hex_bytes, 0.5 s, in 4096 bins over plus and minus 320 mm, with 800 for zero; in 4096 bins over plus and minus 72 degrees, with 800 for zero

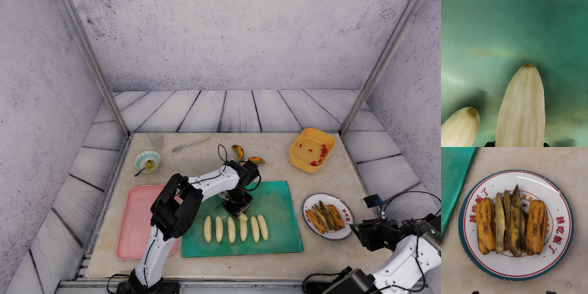R 439 719 300, -17 75 64, 96 -1 27, 40. L 65 843 397, 13 98 -16, 76 1 65, 24. Camera 888, -1 75 66, 100 1 0

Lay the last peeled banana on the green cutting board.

8008027FF8008008008AE7E37DB71A7FC81882DBB0
